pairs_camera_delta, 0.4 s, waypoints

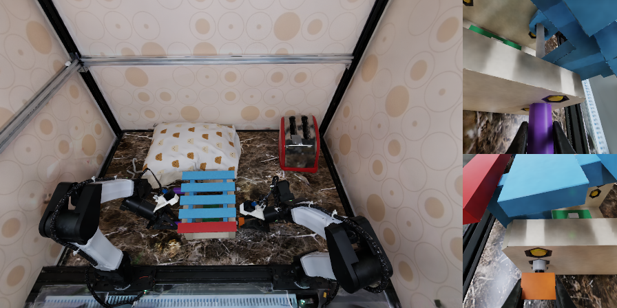R 44 254 802, -86 36 36, -4 -75 66, 31. L -208 260 799, 84 51 20, 3 33 -94, 24. Camera 866, 0 -64 -76

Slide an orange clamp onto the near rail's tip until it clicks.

R: position x=-13 y=-4 z=-1 rotation rx=+1.0 ry=-0.9 rz=+1.0 grip=-5 | L: position x=+2 y=-1 z=-3 rotation rx=-0.5 ry=+0.4 rz=-1.0 grip=-2
